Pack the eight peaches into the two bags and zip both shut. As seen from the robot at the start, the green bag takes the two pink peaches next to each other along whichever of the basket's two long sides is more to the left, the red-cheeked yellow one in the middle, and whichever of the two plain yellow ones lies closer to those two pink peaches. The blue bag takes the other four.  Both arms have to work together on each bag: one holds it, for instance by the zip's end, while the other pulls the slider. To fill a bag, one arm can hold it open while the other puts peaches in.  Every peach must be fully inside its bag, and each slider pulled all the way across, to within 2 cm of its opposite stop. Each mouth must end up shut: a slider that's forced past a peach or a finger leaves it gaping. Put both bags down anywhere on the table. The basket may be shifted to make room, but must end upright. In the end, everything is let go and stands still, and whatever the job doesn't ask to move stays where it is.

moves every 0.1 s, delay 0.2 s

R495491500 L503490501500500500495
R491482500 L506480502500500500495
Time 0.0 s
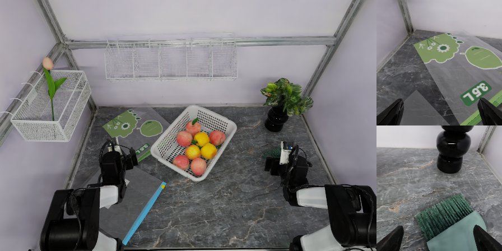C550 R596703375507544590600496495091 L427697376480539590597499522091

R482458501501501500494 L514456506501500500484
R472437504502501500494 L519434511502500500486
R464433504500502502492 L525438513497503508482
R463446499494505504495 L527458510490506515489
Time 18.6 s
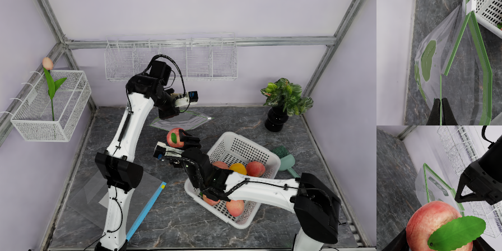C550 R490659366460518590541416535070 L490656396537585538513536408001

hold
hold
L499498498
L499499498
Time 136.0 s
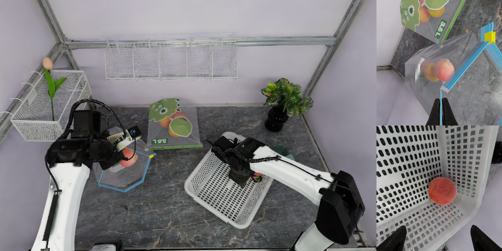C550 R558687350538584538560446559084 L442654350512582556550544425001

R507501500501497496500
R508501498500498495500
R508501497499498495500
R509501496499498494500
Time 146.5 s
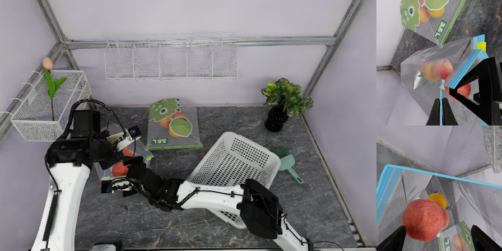C550 R441675343428536559510421560085 L442654350512582556550544425001

R504503497
R508494492
R520485482
R531477474
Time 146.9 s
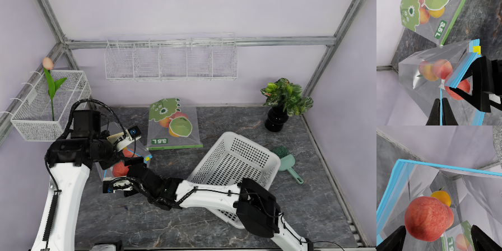C550 R441680345429539559508422562085 L442654350512582556550544425001

R540458466501500504500
R541442461503500507500
R543443466497501510500
R544450474490503512500
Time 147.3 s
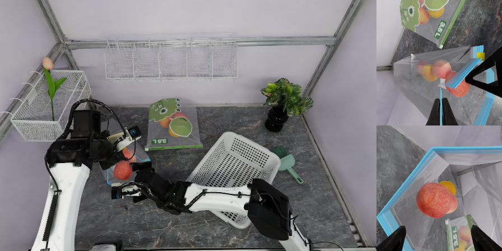C550 R451680339431544557504423563085 L442654350512582556550544425001

R543468496474505517495
R541484509461505520495
R540494520450506523492
R540499522444507523495
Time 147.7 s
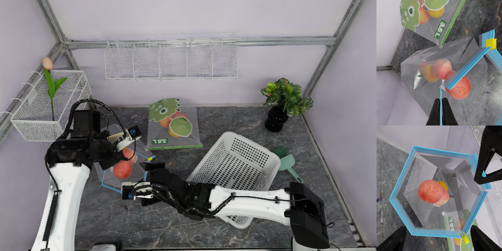C550 R462665332426541553515433572083 L442654350512582556550544425001

R535498513441506524493
R530496504439505525495
R525495499438504525493
R521495498437505524495
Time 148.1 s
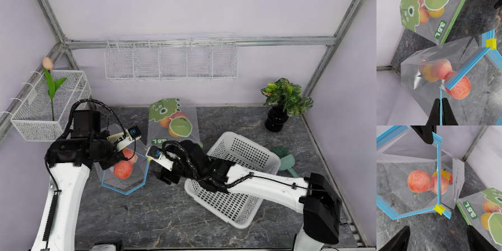C550 R474665346422548540536482591074 L442654350512582556550544425001

R515495496436505522493
R509495494435504520500
R501497494434504517494
R495499496433503514500
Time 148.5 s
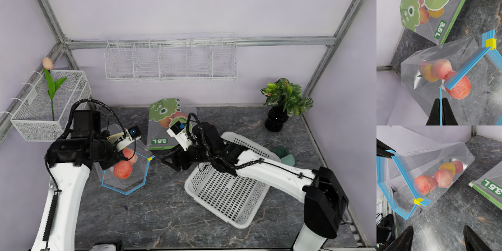C550 R482665351414547520543545578065 L442654350512582556550544425001

R493499496432503511494
R494498496432502509500
R495496496433502506494
R496495497434501504500
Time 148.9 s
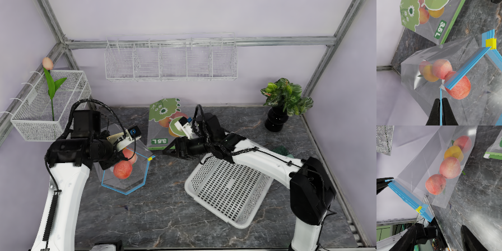C550 R481667355409541498538588529058 L442654350512582556550544425001

R496494496441499502500
R497494496447498500500
R498493495461497500500
R499491495472497501500
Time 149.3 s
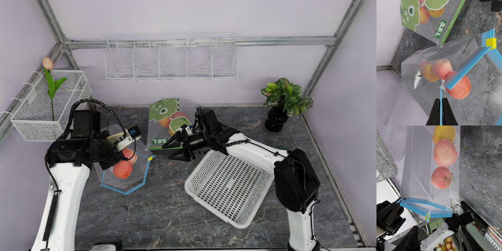C550 R479669357407531480536588469053 L442654350512582556550544425001

R500491494484497501500
R500491495492497502500
R500492497498498502500
R501494497
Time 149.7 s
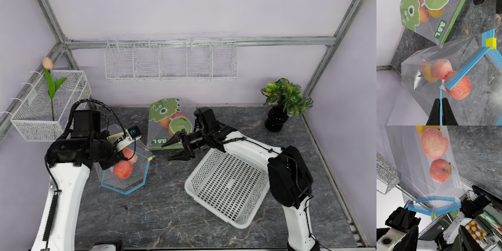C550 R479669357407525472537575445053 L442654350512582556550544425001

R501495498
R501496498502498502500
R500496498502499502500
R500496499
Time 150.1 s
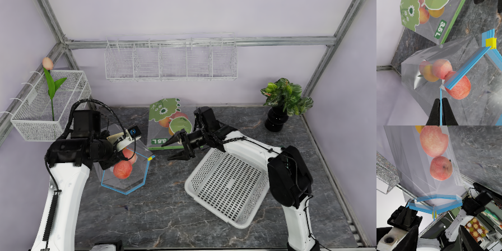C550 R479668357408524470537573443053 L442654350512582556550544425001

R500497499
R500498499
R500499498
R501499498
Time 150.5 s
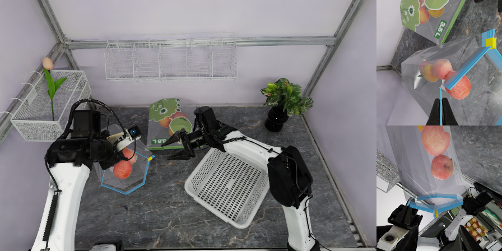C550 R479667357407523470537574444053 L442654350512582556550544425001

R501499498
R501500498
R501500498
R501499498
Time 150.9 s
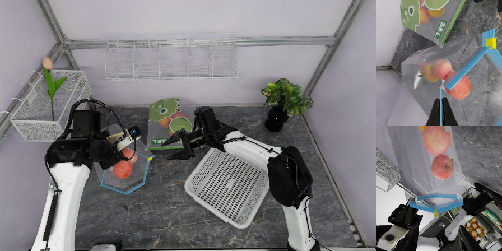C550 R479667357407523470536575444053 L442654350512582556550544425001

R500498499
R500496499
R500496499
R500496499
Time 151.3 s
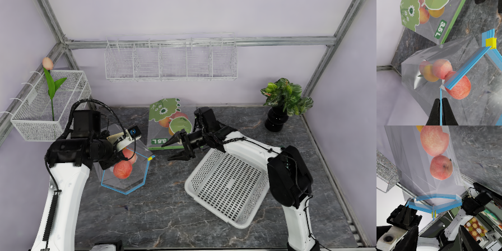C550 R479668357407523470537574444053 L442654350512582556550544425001

R500496500
R500497500
hold
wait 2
R497499499
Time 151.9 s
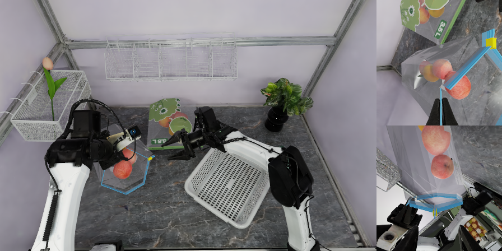C550 R479667356407523470536575445053 L442654350512582556550544425001

R493499498501500501500
R486499497501499503495
R479499495502499504495
R476502493501499503488
R476507493499500501491
R480511498498501499490
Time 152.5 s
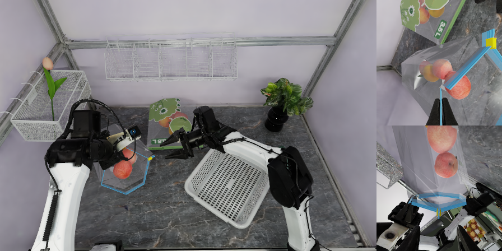C550 R477665356407520470534578447047 L442654350512582556550544425001

R483514502497502498495
R486516504497502498495
R487517505497502498500
R488516504498501498484
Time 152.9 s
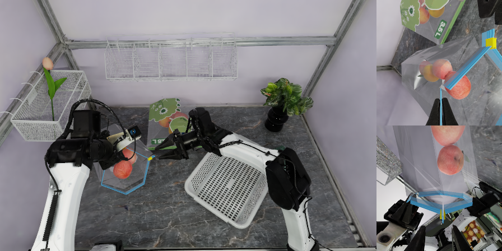C550 R473663353407519469533579448035 L442654350512582556550544425001

R490516504497501498485
R490516504497501498492
R491516504497501498500
R491516504497501497500
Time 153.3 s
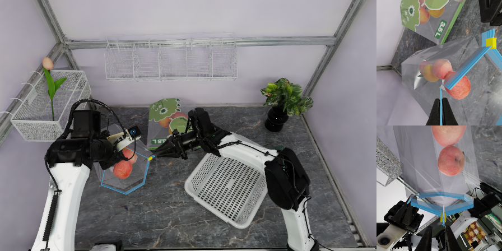C550 R472663353407519470533579448019 L442654350512582556550544425001

R493515503498501497500
R495508501499500498493
R499502500499500499493
hold
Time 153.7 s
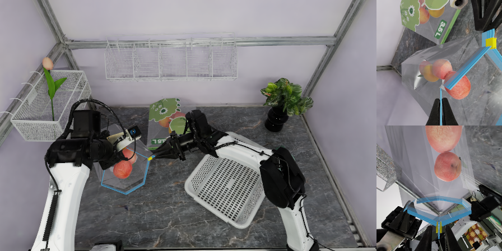C550 R470667354407520470534578447018 L442654350512582556550544425001

hold
hold
hold
hold
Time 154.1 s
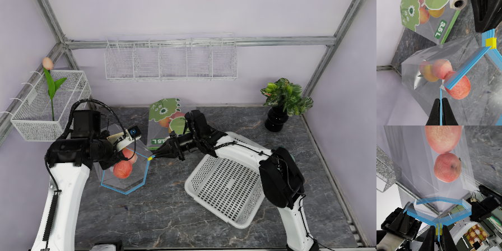C550 R470667354407520470534577447013 L442654350512582556550544425001

hold
hold
hold
hold
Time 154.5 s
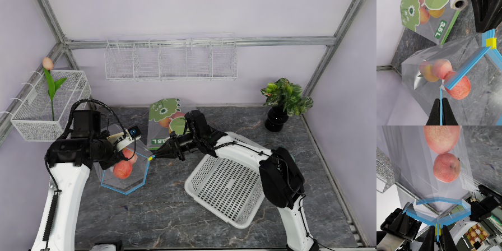C550 R470668354407520470534577446013 L442654350512582556550544425001

R500499500500500501494
R500499500500500501494
hold
hold
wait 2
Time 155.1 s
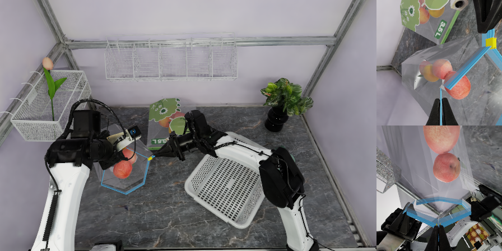C550 R470667354407520470534577446004 L442654350512582556550544425001

R501501500501500500496
hold
hold
hold
